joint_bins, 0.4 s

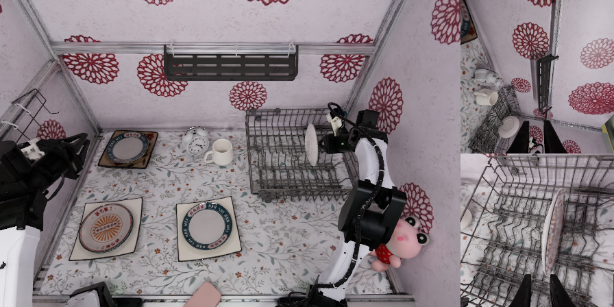R joints -21 115 103 -45 -30 -22, 500 -401 199, 62 30 -72, 26 -95 -17, 22. L joints 17 58 69 -25 32 -84, 329 318 409, 95 -26 -19, 19 -3 98, 17. Camera -112 -56 896, 63 0 -78, 0 -100 0

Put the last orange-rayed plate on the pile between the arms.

136 146 131 144 129 136 60 128 128 128 128 128 128 49
